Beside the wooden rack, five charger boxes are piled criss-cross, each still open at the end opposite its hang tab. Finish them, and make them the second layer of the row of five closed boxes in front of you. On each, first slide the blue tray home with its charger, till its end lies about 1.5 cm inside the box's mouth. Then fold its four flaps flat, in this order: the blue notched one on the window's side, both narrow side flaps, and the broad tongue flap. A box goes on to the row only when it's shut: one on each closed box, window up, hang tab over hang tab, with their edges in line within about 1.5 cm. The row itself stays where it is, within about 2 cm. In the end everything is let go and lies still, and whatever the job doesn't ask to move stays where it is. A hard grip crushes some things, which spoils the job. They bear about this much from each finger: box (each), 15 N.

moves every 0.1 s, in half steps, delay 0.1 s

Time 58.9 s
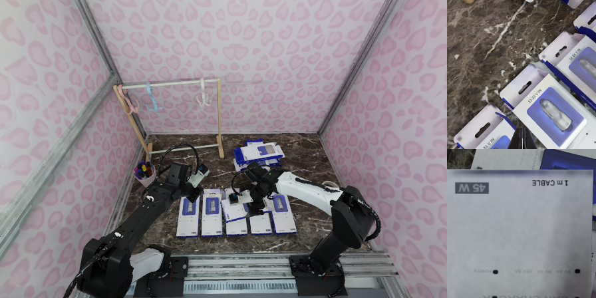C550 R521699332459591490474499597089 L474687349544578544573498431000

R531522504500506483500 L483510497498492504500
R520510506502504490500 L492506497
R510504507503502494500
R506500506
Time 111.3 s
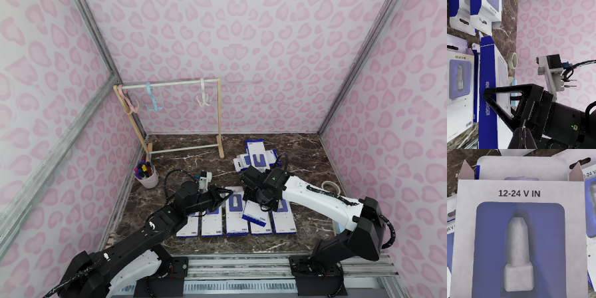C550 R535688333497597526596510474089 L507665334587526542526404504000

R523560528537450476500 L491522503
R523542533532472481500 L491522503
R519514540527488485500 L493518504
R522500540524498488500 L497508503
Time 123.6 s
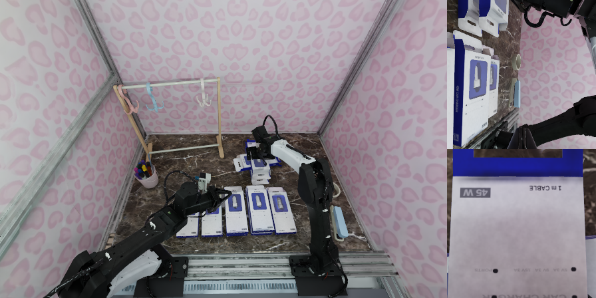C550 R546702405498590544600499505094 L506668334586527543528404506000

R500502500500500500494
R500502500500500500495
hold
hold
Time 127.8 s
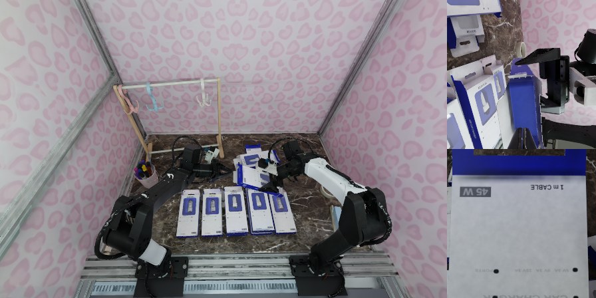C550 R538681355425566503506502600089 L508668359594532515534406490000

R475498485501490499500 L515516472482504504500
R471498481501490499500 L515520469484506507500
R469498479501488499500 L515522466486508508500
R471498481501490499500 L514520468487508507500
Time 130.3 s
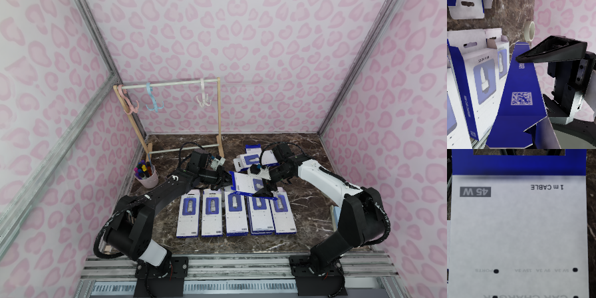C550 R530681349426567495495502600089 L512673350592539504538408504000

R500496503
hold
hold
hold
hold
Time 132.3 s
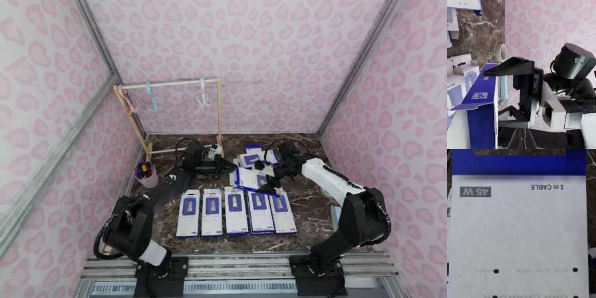C550 R534681353425566501502500600089 L513660360596522517522402504000

R492504488 L496522490501504510500
R497502494 L486532494501504513500
R502502496 L479540495501504516500
R503502497 L475542494502504517500
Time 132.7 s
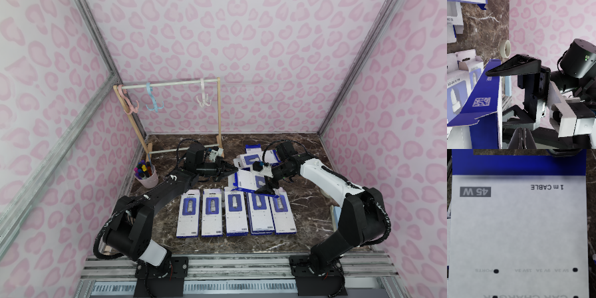C550 R533681352425566499499500600089 L513663357596526514525403504000

R499502493 L472544494500504517500
R495502491497498500500 L475544488500506517500
R490502487497496500500 L485536484497506514500
R485502484497494500500 L494530479497508511500
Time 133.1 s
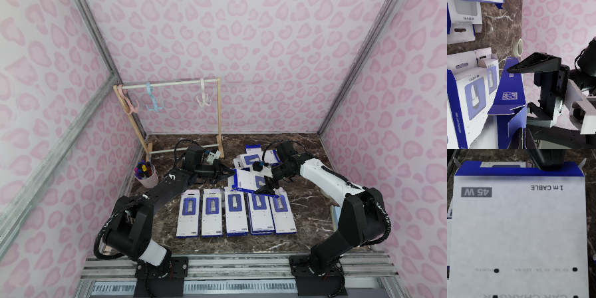C550 R532681352425567499499500600089 L510668357594533513532405503000

R482502481497492500500 L501522480496508507500
R482502481497492500500 L505516479497508506500
R489502486 L506508486497506503500
R493502490 L507504490
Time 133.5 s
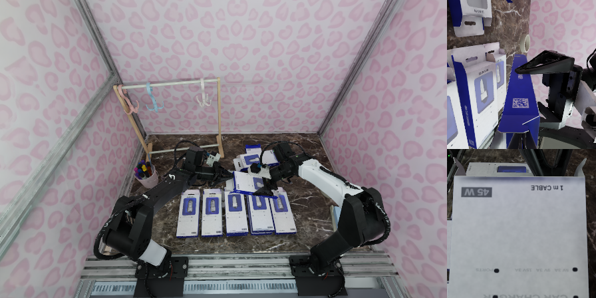C550 R530681350426567496496501600089 L509671355593536511536407505000

R507502504499504501500 L504494502504502499500
R521500516499508501500 L501486513509498495500
R530500523499512501500 L497482520510496493500
R536502526499514501500 L492478527512494492500
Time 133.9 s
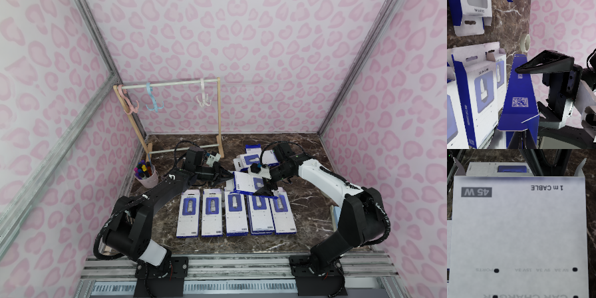C550 R531681350426567497497501600089 L509670355593536511535407505000

R526502519499510501500 L492484521509496495500
R515502510499506501500 L494488517507496496500
R506502503 L497492511
R504500502 L498494507
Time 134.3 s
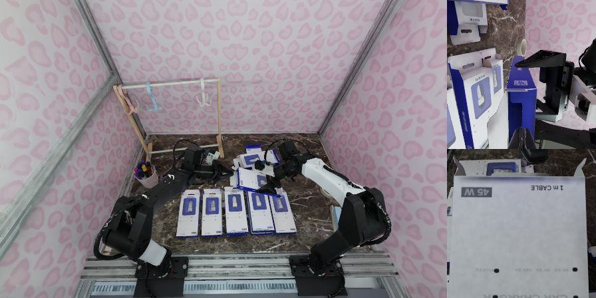C550 R535681353426567501502501600089 L509669357593533514533406502000

R504502502 L498496507
R504502502 L497496506
R504502502 L497496506
L498498504
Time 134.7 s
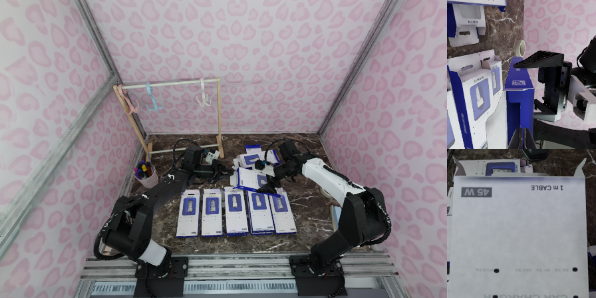C550 R535681353426567501502501600089 L509668358593533514533406501000

hold
hold
hold
hold
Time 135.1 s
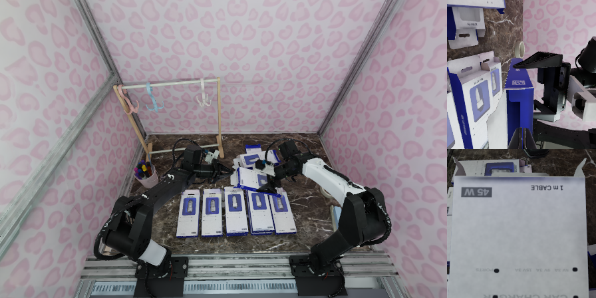C550 R535681354425567502503501600089 L508668358594532515532405501000

hold
hold
hold
R500504497
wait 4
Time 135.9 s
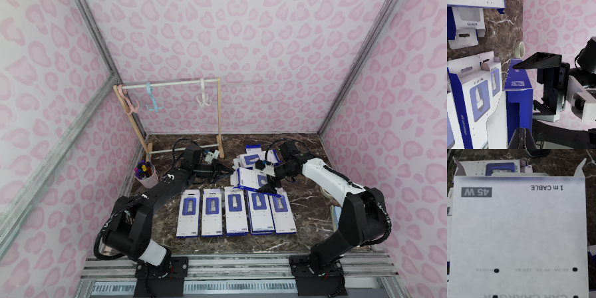C550 R535681353425566501503501600089 L508668358594532515532405501000

hold
R494500494500498500500 L491502505499498501500
R488500490500494500500 L483504511499496501500
R476500481500490500500 L470504523499492501500
R467498474500486500500 L462504527499488501500
R459498465500484500500 L468510519496492504500
R456498462500482500500 L477514508494496506500
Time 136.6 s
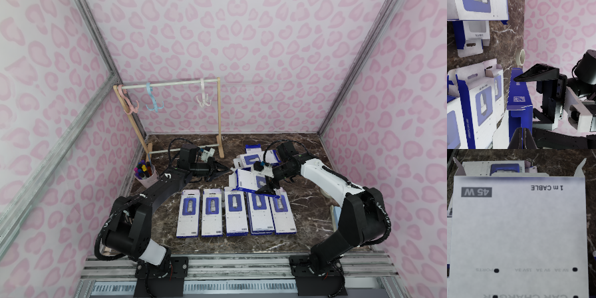C550 R533681351425566498499501600089 L503668362593532520532405503000

R467498471500486500500 L497518489493504507500
R478498480500490500500 L512518478493508507500
R499498499500500500500 L523510472496512504500
R511498512500504500500 L529504472500512503500
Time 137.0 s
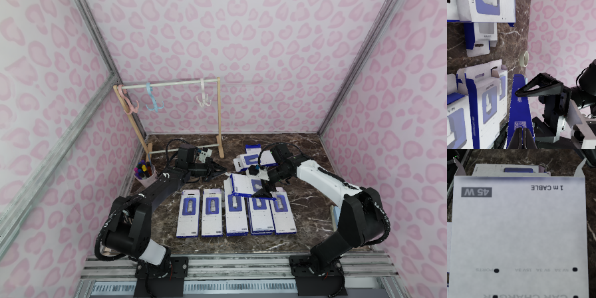C550 R528681347426566493493502600089 L502670362592535520534406506000

R517498515501506499500 L530504471500514503500
R517498517501508499500 L532504470500514503500
R508498509501504499500 L526508470497512503500
R499498501 L523510470496512504500
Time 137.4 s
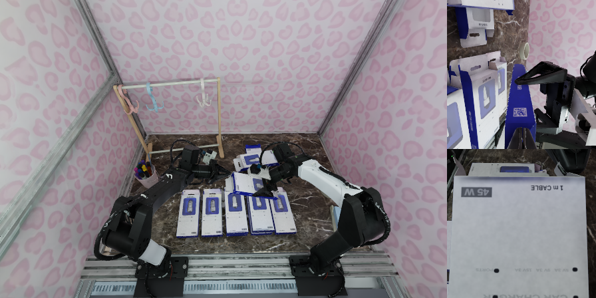C550 R530681349425566495495502600089 L506670358593535515535406504000

R493498496501498499500 L519512471494510506500
R489498491501496499500 L518512472494510506500
R492498494 L512508481497508503500
R493498496 L509504489500506503500
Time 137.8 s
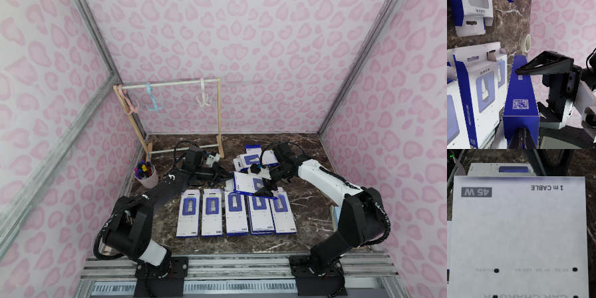C550 R530681349425566495495502600089 L509671355593536510536407505000

R506498506501502499500 L504496502503502500500
R518498516501506499500 L501488510506500497500
R536498529501514499500 L504482513509500495500
R551498542501520499500 L511478512510500493500
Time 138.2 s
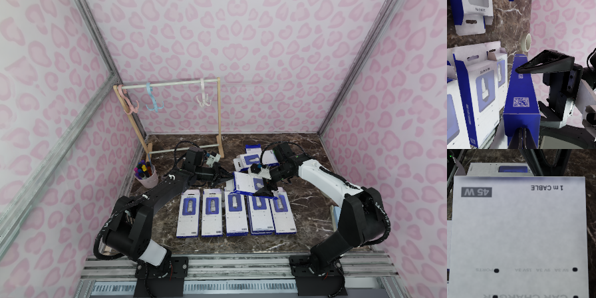C550 R530681349425566496496502600089 L509671354593536510536407505000

R560498545500524500500 L521480499510504493500
R560498543501522499500 L532484484509510495500
R553498535501520499500 L538492470506514497500
R549498531501518499500 L542500457503518500500
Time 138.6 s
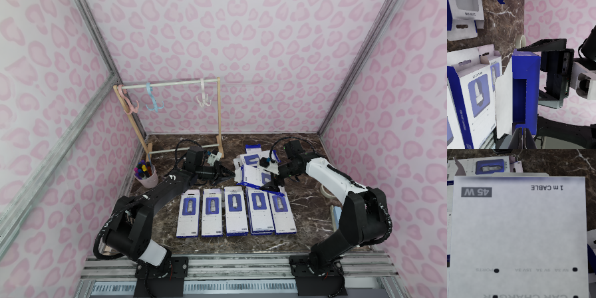C550 R541681357426566507510502599089 L511669354594533510533406500000

R532498519501512499500 L538506453500518503500
R519498512501506499500 L535510450498518504500
R493498496501498499500 L524514458496514507500
R475498485500490500500 L514516468494512508500
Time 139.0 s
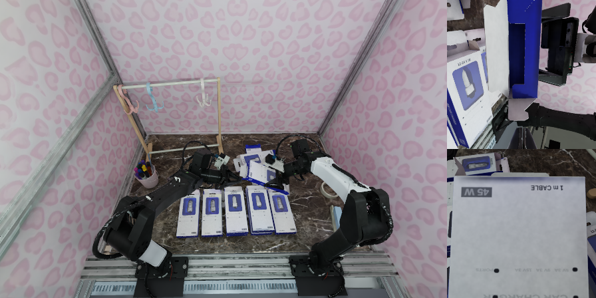C550 R546681360426566511517502599089 L517669349594533503533406497000

R469498482500488500500 L497512491497502506500
R467498479501488499500 L488504511500496503500
R467498479500488500500 L484502518499494501500
R467498479500488500500 L480504519499494501500
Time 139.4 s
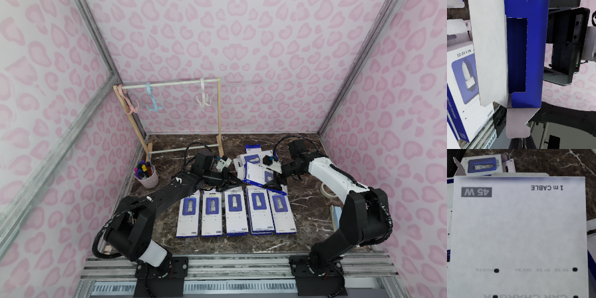C550 R543681359426566509513502599089 L518670346594535499535406498000

R467498476500486500500 L488508508497498503500
R465498475500486500500 L496510496496502504500
R470498477500488500500 L503512486494504506500
R471498478500488500500 L505512482494506506500
